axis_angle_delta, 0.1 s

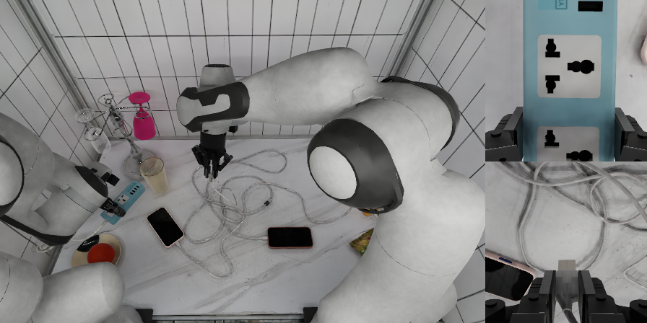R 407 52 201, -32 12 -94, -39 -92 2, 14. L 347 379 86, 18 -12 -98, -51 -86 1, 47. Camera -111 -49 892, 63 0 -78, -1 -100 -1

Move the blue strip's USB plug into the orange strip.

right position: -0.4 -4.9 0.2; rotation: 0.10 -0.04 0.99 5.0; gripper: 0.0
left position: 1.1 1.3 -0.7; rotation: 0.05 0.12 0.99 7.0; gripper: 0.8
